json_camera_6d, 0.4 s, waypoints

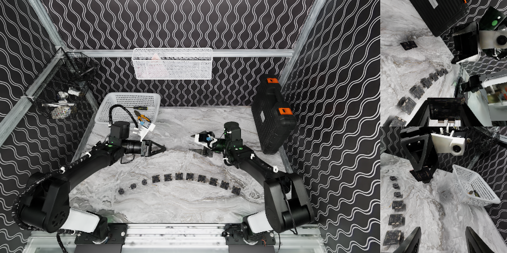R 12 73 796, -94 -4 34, 15 -95 29, 56. L -120 96 780, 96 10 27, 27 -4 -96, 37. Camera 879, 0 -63 -78
{"right": {"position": [0.012, 0.073, 0.796], "rotation": [-0.312, -0.318, -0.895, 0.146, -0.947, 0.286], "gripper": 0.056}, "left": {"position": [-0.120, 0.096, 0.780], "rotation": [0.083, -0.994, 0.067, 0.272, -0.042, -0.961], "gripper": 0.037}}

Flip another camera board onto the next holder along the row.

{"right": {"position": [0.046, 0.081, 0.845], "rotation": [-0.593, -0.434, -0.678, 0.199, -0.895, 0.399], "gripper": 0.057}, "left": {"position": [-0.157, 0.139, 0.795], "rotation": [0.310, -0.949, 0.055, 0.502, 0.114, -0.858], "gripper": 0.032}}
